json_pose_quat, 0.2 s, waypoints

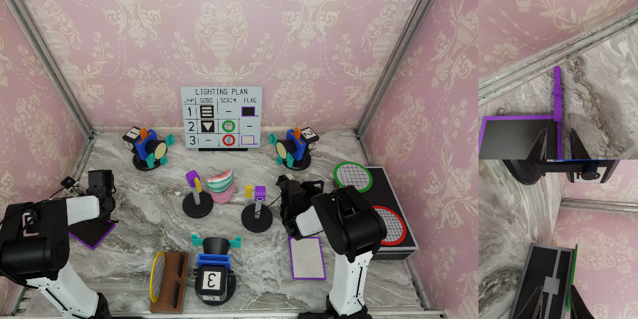R 408 -323 79, 71 -67 -23, 19 -13 97, 27. L 358 448 45, 38 64 -67, 86 -51 1, 22. Camera -127 -39 879, 63 -1 -77, -1 -100 1
{"right": {"position": [0.408, -0.323, 0.079], "rotation": [0.575, 0.714, 0.322, 0.235], "gripper": 0.027}, "left": {"position": [0.358, 0.448, 0.045], "rotation": [0.198, -0.793, -0.456, -0.352], "gripper": 0.022}}

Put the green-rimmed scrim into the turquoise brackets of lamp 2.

{"right": {"position": [0.412, -0.351, 0.098], "rotation": [0.611, 0.712, 0.261, 0.228], "gripper": 0.026}, "left": {"position": [0.358, 0.447, 0.045], "rotation": [0.199, -0.793, -0.457, -0.351], "gripper": 0.023}}
